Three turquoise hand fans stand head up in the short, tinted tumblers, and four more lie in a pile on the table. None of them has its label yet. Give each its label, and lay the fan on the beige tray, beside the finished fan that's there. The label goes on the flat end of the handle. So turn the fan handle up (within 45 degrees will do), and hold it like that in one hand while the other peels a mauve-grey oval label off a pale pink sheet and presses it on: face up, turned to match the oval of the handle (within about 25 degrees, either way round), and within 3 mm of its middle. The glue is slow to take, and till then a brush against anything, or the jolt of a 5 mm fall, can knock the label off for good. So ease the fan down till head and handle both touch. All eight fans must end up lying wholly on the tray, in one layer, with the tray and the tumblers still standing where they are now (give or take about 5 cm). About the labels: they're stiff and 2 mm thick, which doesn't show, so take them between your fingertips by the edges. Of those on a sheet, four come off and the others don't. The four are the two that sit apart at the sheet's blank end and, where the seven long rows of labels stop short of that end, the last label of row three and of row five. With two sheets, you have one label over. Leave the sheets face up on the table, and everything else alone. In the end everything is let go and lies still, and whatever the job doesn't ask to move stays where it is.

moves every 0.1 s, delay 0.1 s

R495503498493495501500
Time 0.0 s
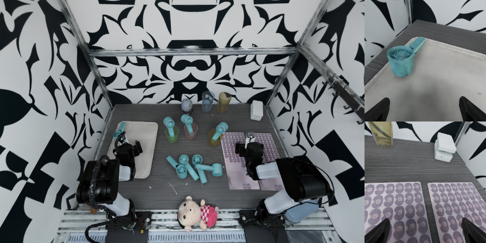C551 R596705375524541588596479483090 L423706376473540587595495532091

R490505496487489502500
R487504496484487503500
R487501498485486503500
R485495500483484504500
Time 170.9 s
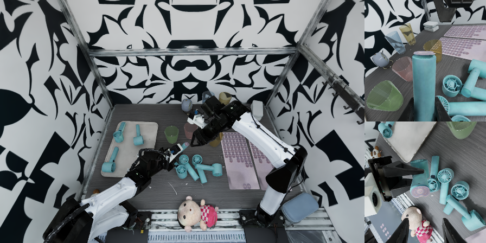C551 R516660345447585496568545557041 L498679350570531564558527423022

R523509502496518497500 L475515513481490504490
R523510504497518497500 L476520512479490505490
R527514503497519496500 L474525514476489505490
R535519501495522495500 L468523521474486506490
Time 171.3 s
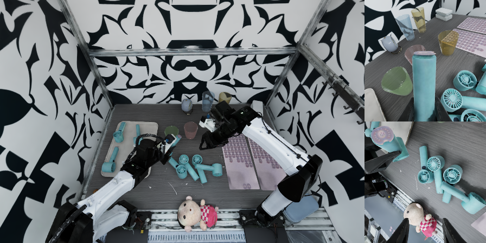C551 R526663342450586498579547540041 L490679357560543567567518428022

R538517500495524494500 L467519523474484506490
R537516500495524495500 L470520520474485506490
R537517500495524494500 L469522518473485506490
R538519500495524494500 L466525517473484507490
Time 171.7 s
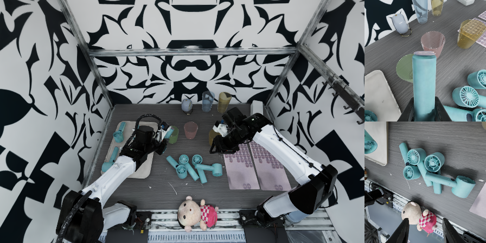C551 R539669340454589502588545517041 L481679368548559565577508436022

R538520499495524494500 L465525516472483508490
R539520498495524494500 L466525515472483508490
R539520498495524493500 L466525514472482508490
R539520498496524493500 L465527512472482508490
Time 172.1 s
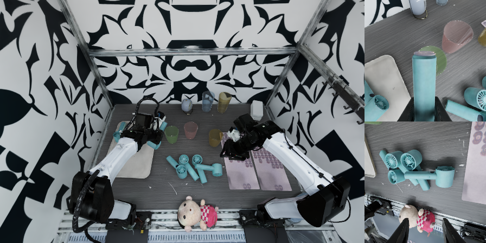C551 R551674337459591506591541492041 L472681378534574558586500448022

R539520497495524493500 L465528511471482508490
R540521496495524493500 L466530510471482508490
R541520496495523493500 L467531509470481508490
R541521495494523492500 L468533507470481508490
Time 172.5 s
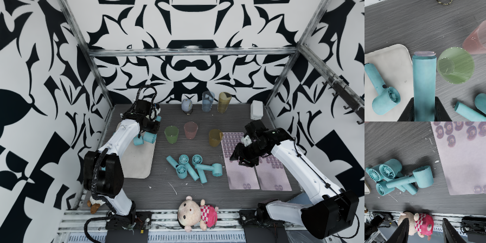C551 R564680334466593510587536467041 L464684388521586546593497463022

R541521494494523492500 L469534505469481508490
R541522493494523492500 L470536503470481508490
R542522491494523492500 L472538501471482507490
R542521491494523492500 L475540503475485506490
